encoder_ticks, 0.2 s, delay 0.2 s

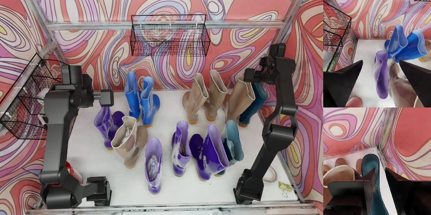R joints -15 108 117 -61 7 -1, 457 -452 276, 55 -28 -79, -32 -94 11, 23. L joints 2 68 93 -70 0 0, 287 312 348, 71 1 -71, 2 -100 0, 86. Camera -208 43 874, 64 0 -77, -1 -100 -1
1874,3280,3384,1349,2130,2033,23,2066,2819,3102,1253,2051,2048,86

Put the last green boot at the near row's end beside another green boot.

1872,3271,3325,1400,2131,2031,0,2066,2819,3102,1253,2051,2048,86
